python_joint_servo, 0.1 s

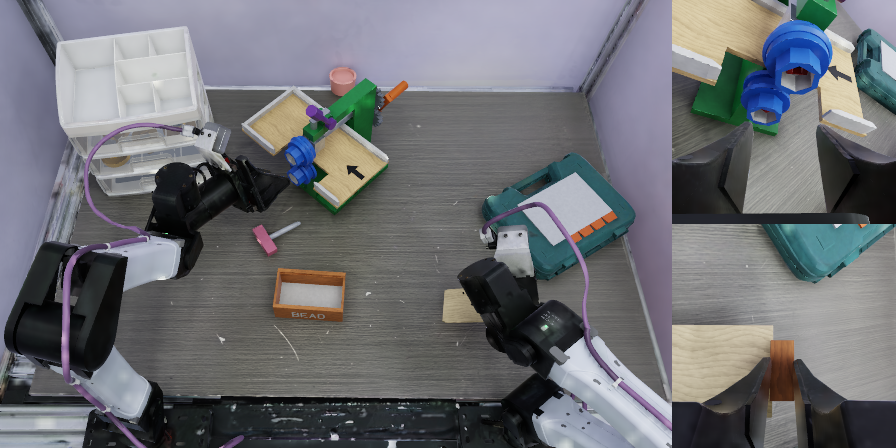R joints 35 42 30 -47 44 19, 189 -303 122, 70 -35 -62, -11 -91 39, 17. L joints -14 95 39 49 30 -24, 401 106 165, 71 -69 -11, -58 -66 48, 47. Camera -153 4 980, 49 -1 -87, -1 -100 0
right.servo_j([0.616, 0.739, 0.532, -0.825, 0.771, 0.335])
right.gripper.move(0.017)
left.servo_j([-0.237, 1.655, 0.676, 0.854, 0.529, -0.426])
left.gripper.move(0.047)

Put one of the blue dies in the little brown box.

right.gripper.move(0.001)
left.servo_j([-0.252, 1.676, 0.717, 0.907, 0.508, -0.453])
left.gripper.move(0.046)
